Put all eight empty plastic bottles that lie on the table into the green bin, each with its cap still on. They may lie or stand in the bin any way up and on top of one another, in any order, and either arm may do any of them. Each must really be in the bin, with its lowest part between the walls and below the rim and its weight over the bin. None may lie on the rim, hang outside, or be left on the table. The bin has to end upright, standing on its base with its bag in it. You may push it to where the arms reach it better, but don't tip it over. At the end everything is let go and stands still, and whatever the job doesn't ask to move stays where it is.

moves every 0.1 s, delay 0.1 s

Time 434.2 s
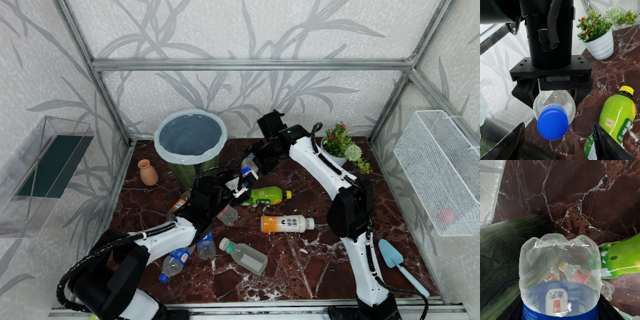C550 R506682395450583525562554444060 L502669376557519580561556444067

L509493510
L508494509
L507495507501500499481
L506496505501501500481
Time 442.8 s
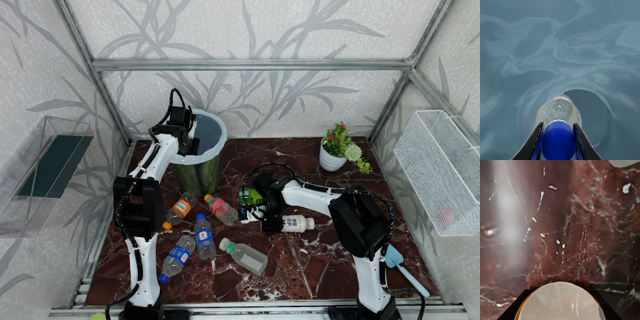C550 R521721354485599498498501600055 L449685417500584554598510484029

R502491499499501499460 L506498498501502498515
R503482499499502499460 L506498497501502498515
R500477501494513501460 L506498497500502498510
R498472502488525504490 L505495497
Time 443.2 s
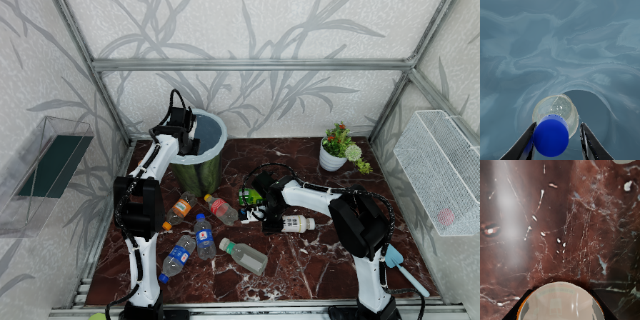C550 R522721353486599497499503600052 L449686417501584554598509484043

R490468507483537507490 L503483499
R486471508478545509490 L502474499
R484476507473549509490 L504455499504501500500
R482481504470550509490 L507443498506501499500
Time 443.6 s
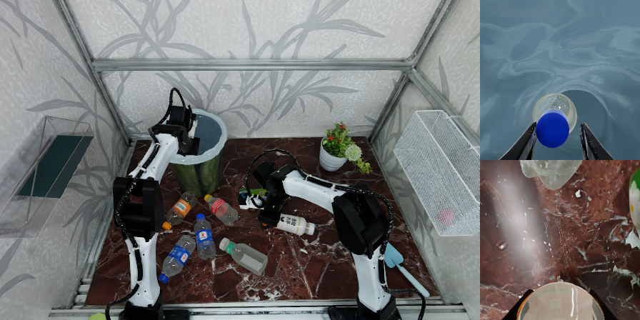C550 R519713357480598492530514594052 L450683417503583555598508483043

R479480504468550510490 L514435487508502497500
R476477506467551510490 L521428477510504496500
R474475509467551510490 L523426462511505494500
R473474511466550510490 L522427453511506492500
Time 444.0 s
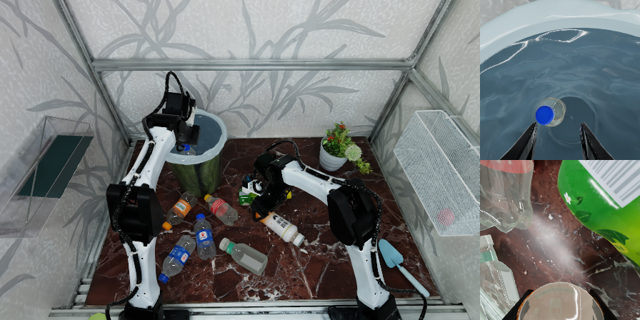C550 R514710360467592480568538563052 L453664415506577563598508482043

R472473512465550510490 L519438444509507491500
R471472513464549510490 L517448442507507491500
R470469515462548510490 L519458440506508491500
R470467517462547511490 L521463439506508491500
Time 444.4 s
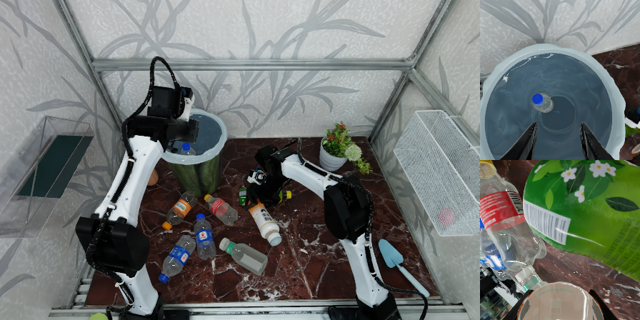C550 R507706364452584474585552511052 L458640397516566573597502477043

R469463518461546511490 L522468436506509491500
R470460518460545510490 L521468435507510491500
R469453519460543511490 L522474434507511492532
R469449518461540511490 L524481435506512492532
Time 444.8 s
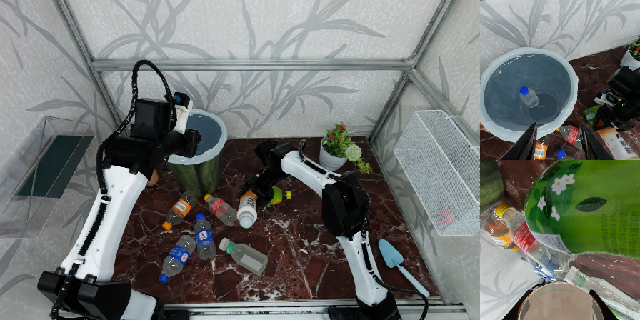C550 R500700368437573473575548455052 L464627375529557577595496468050

R473447513464534511490 L525497445505511494518
R476445510469528511490 L525509455504511496500
R480449506477520511490 L522522472503508498500
R483450503484514511490 L520526485504506499500
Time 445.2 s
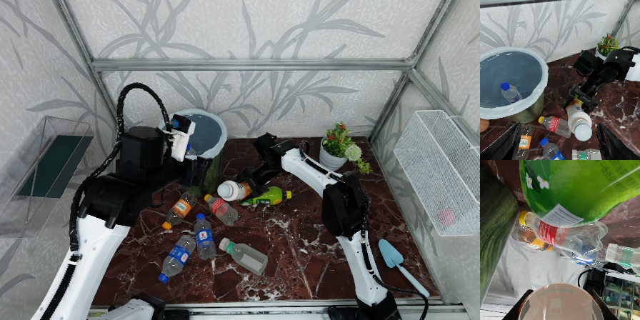C550 R494693371427563474551526418052 L471625354542550576589493455075

R487452502492509511490 L515522497505503499500
R490453501497505511490 L510515504506501500500
R492455500501502510490 L506505509506500499500
R493459499502500510490 L505501510506499500500
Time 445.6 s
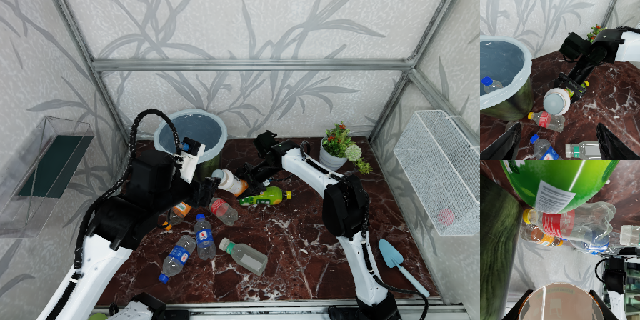C550 R492690372423559476540516410052 L476635349547550573586492450075

R494463498503499509490 L504498509505499500500
R494464499504498510490 L503498508504499500500
R494464499505498510490 L502497508503499500500
R494464499505497510490 L502498507
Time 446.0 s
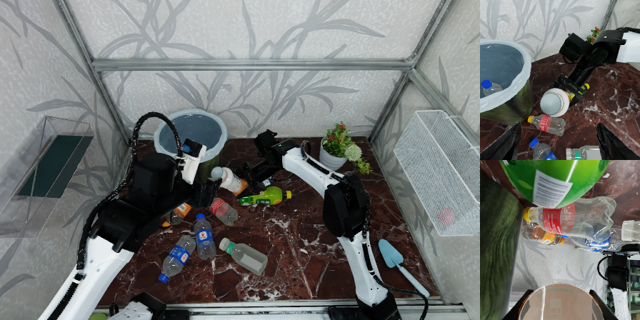C550 R492689372422558476539514409052 L477635350547547574586493449075

R495467499505498509490 L502499507
R496475500504498506490 L501499507
R498486501503499504490 L501500506
R499497501 L502502505
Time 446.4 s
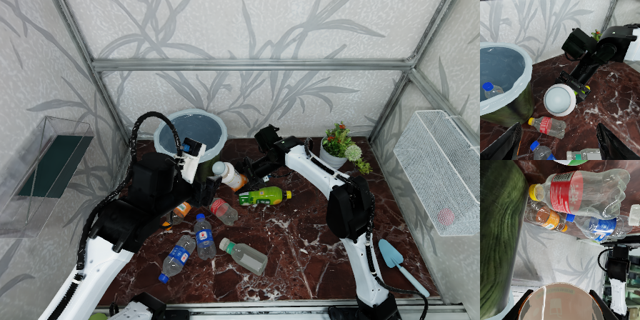C550 R490680372418553477539520410052 L477634350547545575586494450075

R500504500 L501503504
R501505500 L501503502
R501506500 L500502501
R501506500
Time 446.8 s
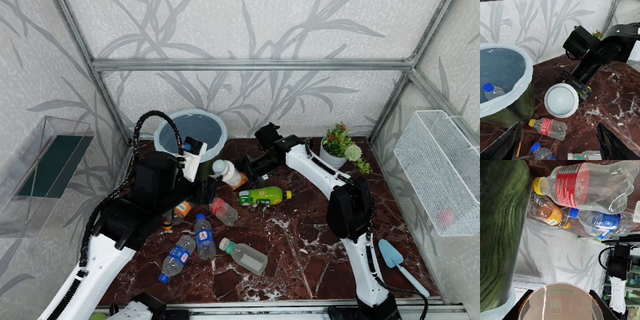C550 R490679372418552477539522410052 L477634351547546576587494450075

R501505500
R501505500
R501504500
R501504500
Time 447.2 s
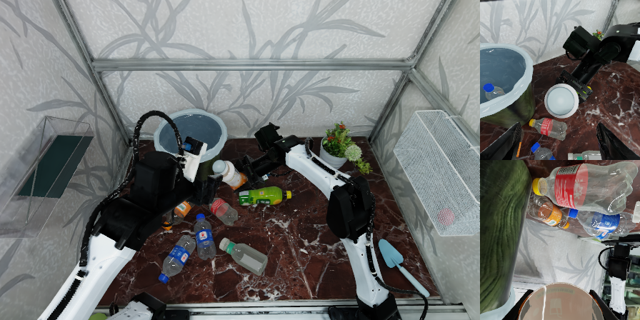C550 R490679372418552477539522410052 L477634351547546576586494450075

R501503500
R501502501
hold
hold
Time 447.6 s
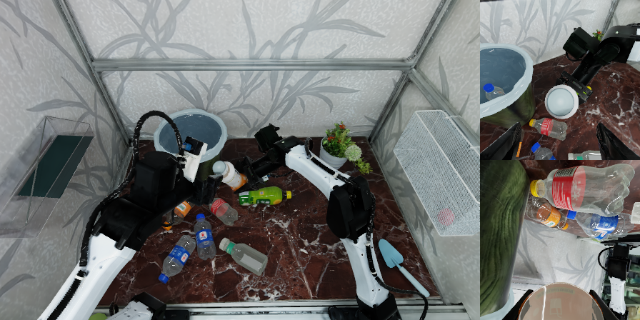C550 R490680371418552477539521410052 L477634351547546576586495450075

hold
L505500506
L510500512
L513501518
L514498521
L511492518504499498500
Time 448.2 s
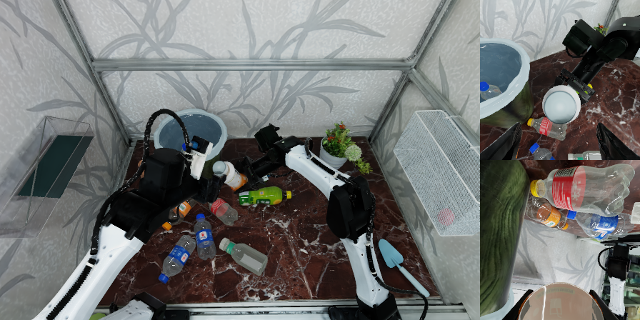C550 R490680371418552477539521410052 L480639355546550573586494450075

L509489515505499497500
L507486511505499497500
L506487509504499497500
L505489507503499498500
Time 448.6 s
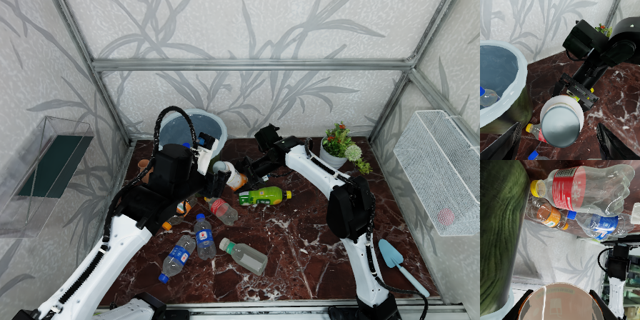C550 R490680371418552477539521410052 L482640359546549574586495449075

L504488506503499498500
L502487504504499498482
L501486503504499497482
R499499500500500500504 L501486502504499498490
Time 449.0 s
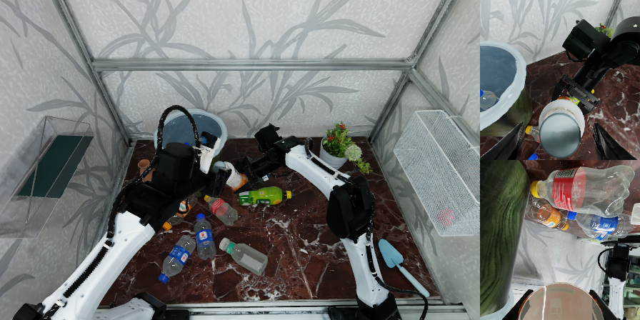C550 R490680372418553477539521410052 L483641361546549574586495449063

L501488501503499498500
L501488501503499498477
L501489501502499498477
L500491501502499498487
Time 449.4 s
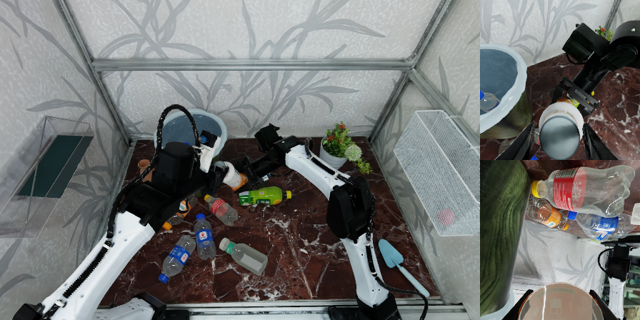C550 R490680372418553477539521410052 L483640361547548574586495449044

L500493501
R500502499499500499540 L500494501501499499461
R501502499499500499540 L500494500501499499461
R501502499499500499525 L500496500501500499462
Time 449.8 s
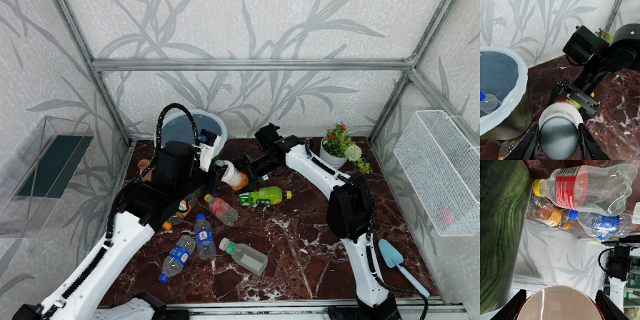C550 R490679372418552477539522410078 L483638361546546575586495450039

R500503500 L500502499
R509497502 L500505499
R517492505 L500505499
R525487506501499500500 L500505499
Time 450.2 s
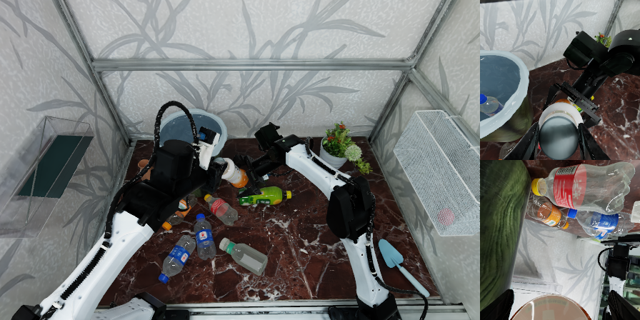C550 R490678371418553477539522411090 L483636361546545576587495450039

R533486509501499500500 L500505499
R528495507510493501500 L493501498497501501490
R518505502518486501500 L487496497495501501490
R510520498527478501500 L479482497492502498490
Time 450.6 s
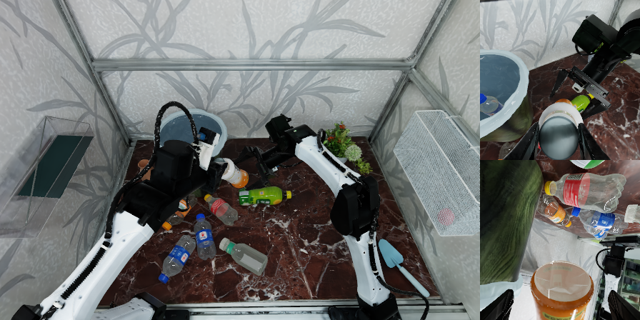C550 R499672375418554480541530414090 L482637362546546576587494451039

R509529500534473501500 L476468496491503495490
R511537504539470500500 L481456504492501491490
R512540506542468499500 L487456511493499488490
R511540506543466499500 L495463518493498488490
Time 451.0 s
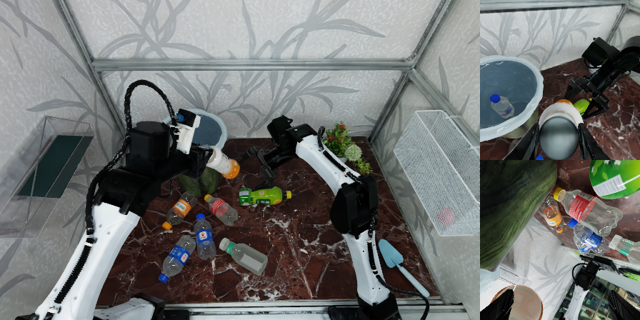C550 R501675375421558479555553436090 L474626363547545576588488453039

R511539506543464499500 L497473521492497489490
R510538505542463498500 L500487518491498492490
R509538504542462497500 L501494514492499494490
R508534503542461497500 L501500507493500496490
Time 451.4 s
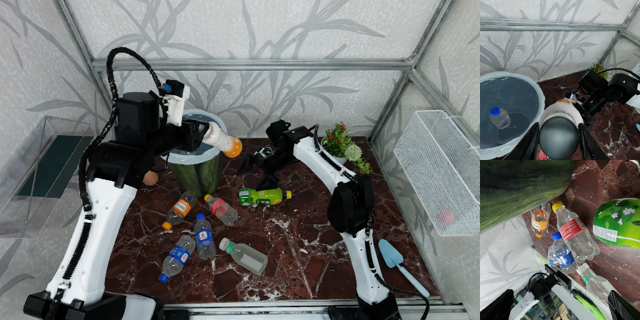C550 R504684377428567481569571491090 L473611372549540578587477457039

R507533503541460497500 L501501504494500497490
R505534502540459497500 L501502501495500498490
R503534502539459496500 L501503500496500498490
R501534503538458496500 L500504499496501499490
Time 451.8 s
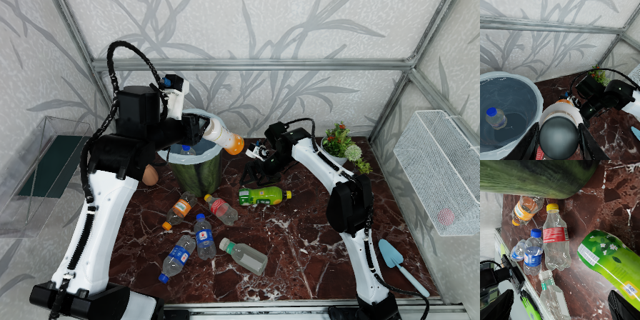C550 R506688378435574484565566538090 L473610374549540577587474458039

R501531505538458496500 L500505499496501500490
R501530507538457496500 L500505499496501500490
R501532507537457495500 L500504500497501500490
R500529507533460494500 L500504500
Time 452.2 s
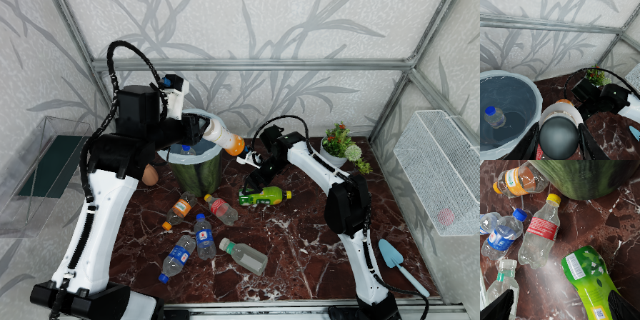C550 R505695379443581489537537585090 L473610374550541576587472458039

R499526507530464495500 L500503500
R500523506522472495500
R501522504516478496500
R502519503510485496500
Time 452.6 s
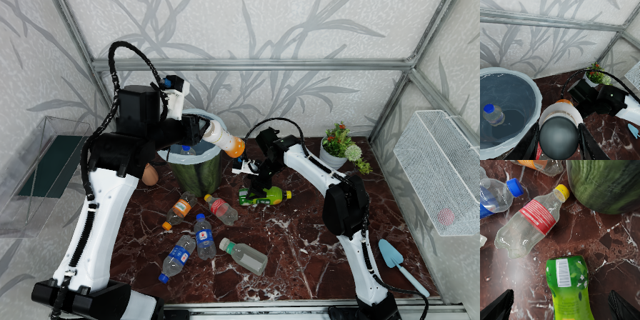C550 R505698381448585495506509599090 L473611374550543575586472458039

R501519501506490497500
R501519499502494497500
R500518498499497498500
R501518497498499498500
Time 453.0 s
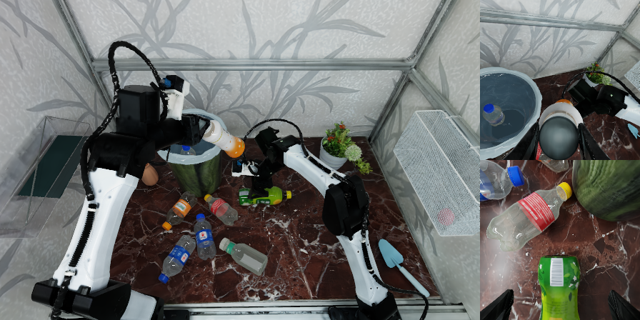C550 R505698383449586498496500600090 L473611374551543575586471458039

R501518497497500498500
R501518496497500498500
R501516496497500498500
R501512497
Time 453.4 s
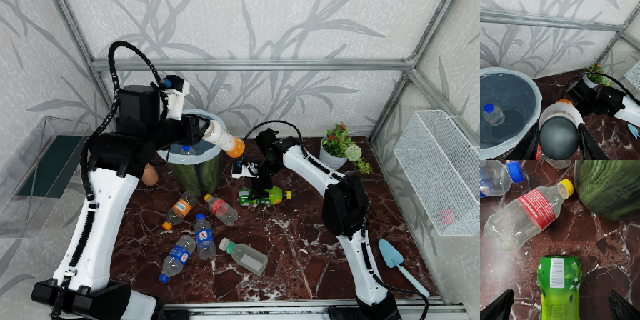C550 R505701382450586497495500600090 L473611374551543575586471458039

R500506499
hold
hold
hold
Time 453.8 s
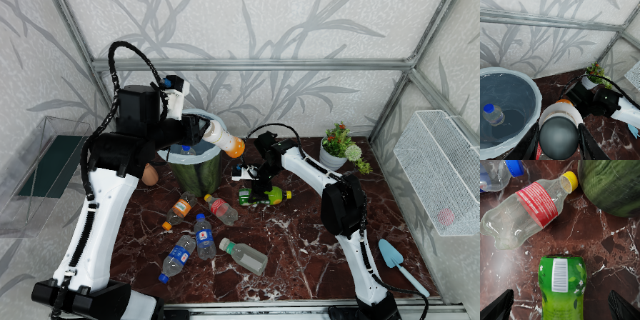C550 R505703382451587496495502600090 L473611374551543575586471458039

R497509500500500498500 L494495507501498500507
R494520501500499496500 L489490513502496500500
R491533501500499495500 L477487526504492501500
R488541501500499495500 L469489535504489503500
R490534503501500497500 L465503540501488506500
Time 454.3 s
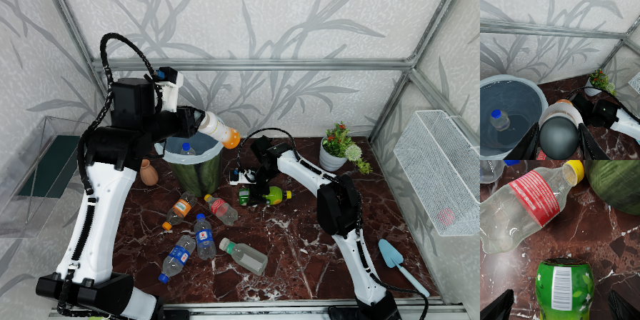C550 R503711381454589494493503600090 L469607379547539579588472462039

R492525504 L465514541498487508500
R495516504 L470536537491488511500
R496511504 L474549535485488512500
R498508503 L481566531479489513500
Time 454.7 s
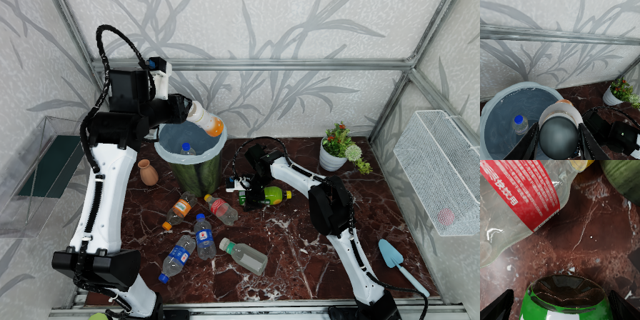C550 R501719381456590494492502600090 L459611393535544583594477473039

R498507501 L486577528475488513500
R499506500499501500493 L492585523473488513500
R500504500499501500493 L497587520472488513500
R500503499 L506584518475488511500
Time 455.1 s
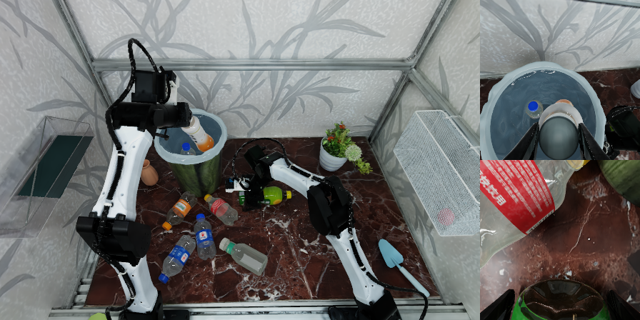C550 R500720382456590495492501600087 L455634404520565573598483488039

R500503499 L509582518477487509500
R500503499499501500477 L508573521485487507500
R501503499499501500477 L506563526492486506500
R501503499499501500487 L501545526500487506500
